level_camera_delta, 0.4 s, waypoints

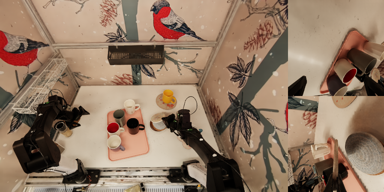R 118 749 430, -54 54 64, 35 84 -42, 6. L -396 722 417, 42 86 29, 64 -51 57, 92. Camera 877, -1 76 65, 100 1 0

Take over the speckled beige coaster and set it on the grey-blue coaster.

R500504500499500500497 L500500500500500500501
